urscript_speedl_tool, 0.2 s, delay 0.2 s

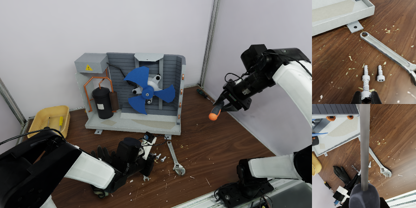R 232 380 500, -48 83 29, 69 56 -46, 24. L -22 597 441, 49 54 68, 81 -1 -58, 12. Camera 657, 0 59 80, 100 0 0

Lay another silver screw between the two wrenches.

speedl(in_tool([0.000, 0.000, 0.000, 0.00, 0.00, 0.00]), a=5) # right
rq_move(255) # right
speedl(in_tool([-0.025, -0.003, 0.016, 0.00, 0.00, 0.00]), a=5) # left
rq_move(235) # left
